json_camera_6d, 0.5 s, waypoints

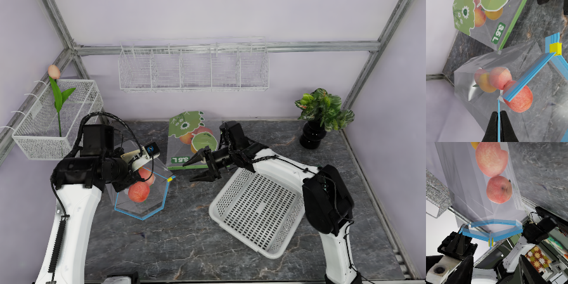R -74 95 791, -92 38 -1, 37 90 22, 53. L -232 80 718, 12 9 99, 50 86 -14, 1. Camera 872, 0 -64 -77
{"right": {"position": [-0.074, 0.095, 0.791], "rotation": [-0.091, -0.199, 0.976, 0.369, 0.903, 0.218], "gripper": 0.053}, "left": {"position": [-0.232, 0.080, 0.718], "rotation": [0.859, -0.510, -0.056, 0.499, 0.856, -0.139], "gripper": 0.001}}

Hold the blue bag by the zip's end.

{"right": {"position": [-0.077, 0.094, 0.787], "rotation": [-0.095, -0.209, 0.973, 0.366, 0.902, 0.229], "gripper": 0.052}, "left": {"position": [-0.232, 0.080, 0.718], "rotation": [0.858, -0.510, -0.056, 0.499, 0.855, -0.139], "gripper": 0.000}}
